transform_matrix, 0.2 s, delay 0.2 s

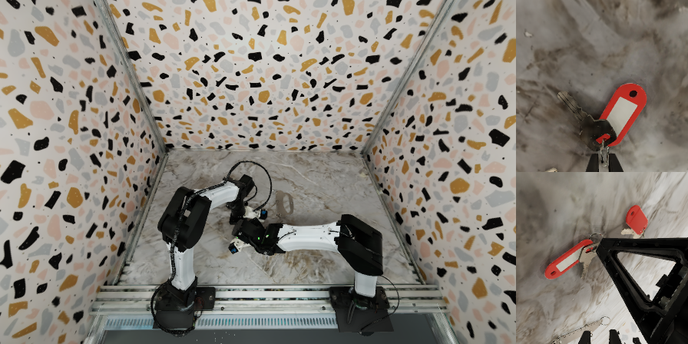R 246 74 75, 69 17 -70, 53 54 65, 12. L 279 120 27, -8 -12 -99, -99 9 7, 8. Camera -144 77 874, 64 -3 -76, -1 -100 3
right matrix: -0.489 0.528 0.694 0.246 0.824 0.541 0.170 0.074 -0.286 0.655 -0.700 0.075; gripper: 0.012
left matrix: -0.079 -0.994 -0.078 0.279 -0.989 0.088 -0.118 0.120 0.124 0.068 -0.990 0.027; gripper: 0.008

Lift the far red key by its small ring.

right matrix: -0.490 0.528 0.694 0.247 0.824 0.541 0.170 0.074 -0.286 0.655 -0.699 0.075; gripper: 0.013
left matrix: -0.038 -0.993 -0.113 0.279 -0.946 0.072 -0.316 0.122 0.322 0.095 -0.942 0.027; gripper: 0.007
